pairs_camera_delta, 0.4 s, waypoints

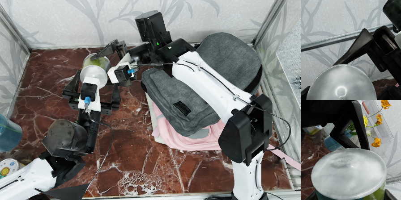R -139 -85 585, -95 30 10, -32 -84 -44, 76. L -143 -58 558, 11 -94 31, 97 16 15, 93. Camera 789, -2 -48 -87

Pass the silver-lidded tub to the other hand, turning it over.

R: position x=+3 y=-5 z=+0 rotation rx=+0.1 ry=+0.6 rz=+0.8 grip=-5 | L: position x=-5 y=+50 z=-14 rotation rx=-1.0 ry=-0.7 rz=+0.1 grip=+1
